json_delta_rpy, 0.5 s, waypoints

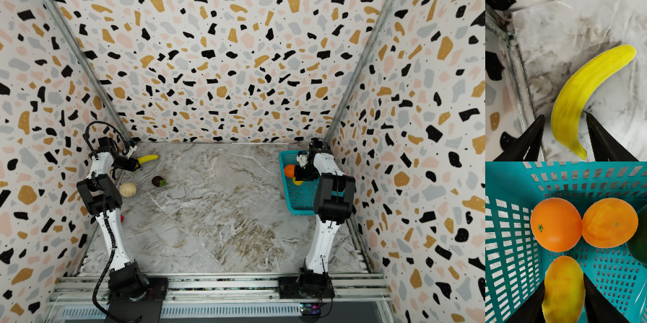R 457 -355 56, 22 16 -96, 5 -99 -15, 42. L 573 506 19, 48 -11 -87, -25 -97 -2, 59. Camera -118 -58 899, 63 -2 -78, -1 -100 1

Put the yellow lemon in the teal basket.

{"right": {"position": {"x": 0.0, "y": 2.0, "z": -10.0}, "rotation": {"roll": 0.2, "pitch": 0.9, "yaw": -0.9}, "grip": 0.65}, "left": {"position": {"x": 5.5, "y": 2.3, "z": 1.0}, "rotation": {"roll": 0.8, "pitch": -0.9, "yaw": 0.5}, "grip": 0.16}}
